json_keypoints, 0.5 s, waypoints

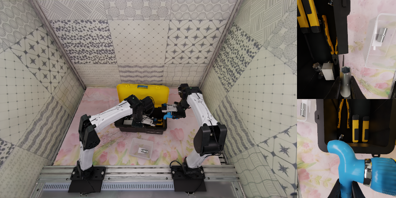R 291 -232 196, 0 29 -96, 100 -5 -2, 18. L 246 -7 162, 2 -4 -100, -99 15 -3, 17. Camera -126 -63 882, 64 0 -77, -1 -100 0
{"right": {"points": [290.9, -266.3, 311.4, 271.6, -230.7, 196.8, 309.7, -232.8, 196.1]}, "left": {"points": [243.1, -2.8, 281.7, 227.7, -4.6, 161.3, 264.2, -10.0, 162.4]}}

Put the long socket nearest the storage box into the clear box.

{"right": {"points": [296.2, -144.7, 285.1, 284.1, -117.4, 168.5, 303.9, -119.7, 167.6]}, "left": {"points": [139.3, 17.4, 231.7, 122.5, 13.1, 112.0, 152.1, 6.8, 111.9]}}
